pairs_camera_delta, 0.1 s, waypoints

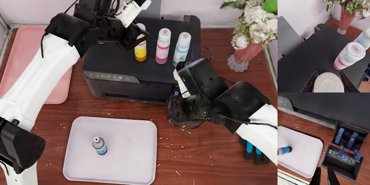R 110 41 677, -28 7 96, 95 -12 28, 9. L 5 -173 683, 67 -15 73, 58 71 -39, 36. Camera 830, 0 -46 -89

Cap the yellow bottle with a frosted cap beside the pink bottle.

R: position x=+12 y=+5 z=+5 rotation rx=-6.1 ry=+7.6 rz=+4.6 grip=-1 | L: position x=+0 y=+6 z=+11 rotation rx=-1.1 ry=-0.6 rz=+0.6 grip=-16
